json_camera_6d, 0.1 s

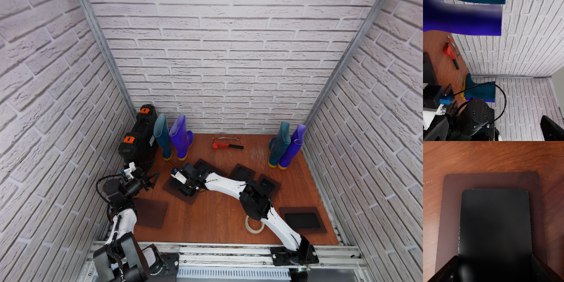R -157 249 966, -51 33 80, 45 -68 57, 73. L -259 126 777, 60 -60 52, -1 -66 -75, 93. Camera 936, 1 -64 -77
{"right": {"position": [-0.157, 0.249, 0.966], "rotation": [-0.732, -0.651, -0.200, 0.454, -0.685, 0.570], "gripper": 0.073}, "left": {"position": [-0.259, 0.126, 0.777], "rotation": [-0.797, -0.444, 0.410, -0.014, -0.665, -0.747], "gripper": 0.093}}

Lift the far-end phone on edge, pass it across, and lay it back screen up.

{"right": {"position": [-0.162, 0.256, 0.974], "rotation": [-0.729, -0.656, -0.196, 0.459, -0.680, 0.571], "gripper": 0.060}, "left": {"position": [-0.259, 0.126, 0.777], "rotation": [-0.797, -0.444, 0.410, -0.014, -0.665, -0.747], "gripper": 0.094}}
